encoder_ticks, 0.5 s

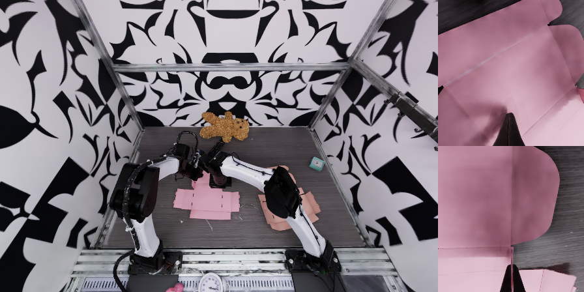R joints 52 137 117 -69 10 55, 313 42 31, 12 -10 -99, -7 -99 10, 1. L joints -12 110 64 -24 27 17, 375 151 24, 19 -50 -84, -58 -75 32, 0. Camera -48 65 802, 62 -1 -78, -1 -100 0
2635,3609,3376,1259,2157,2672,1,1913,3297,2776,1780,2353,2240,0

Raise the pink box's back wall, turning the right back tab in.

2691,3498,3166,1453,2291,2713,0,1927,3345,2828,1803,2369,2257,0
